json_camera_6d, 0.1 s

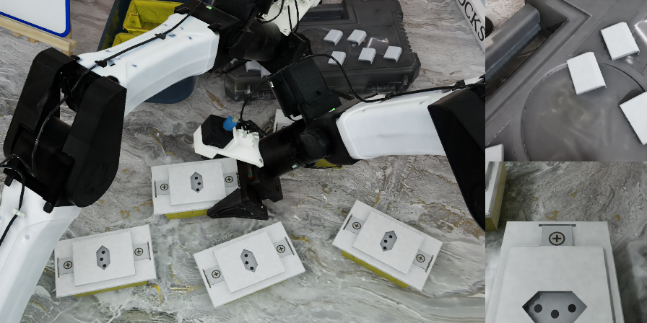R -42 29 809, -84 38 40, -12 -83 54, 89. L 85 -180 910, 56 -5 82, 66 63 -41, 39. Camera 746, 1 -54 -84
{"right": {"position": [-0.042, 0.029, 0.809], "rotation": [-0.534, -0.403, -0.744, -0.120, -0.834, 0.538], "gripper": 0.089}, "left": {"position": [0.085, -0.180, 0.910], "rotation": [0.496, -0.777, -0.389, 0.661, 0.628, -0.411], "gripper": 0.039}}

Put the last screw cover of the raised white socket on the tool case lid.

{"right": {"position": [-0.039, 0.025, 0.801], "rotation": [-0.535, -0.404, -0.742, -0.119, -0.833, 0.540], "gripper": 0.090}, "left": {"position": [0.087, -0.186, 0.903], "rotation": [0.490, -0.774, -0.402, 0.671, 0.629, -0.393], "gripper": 0.039}}
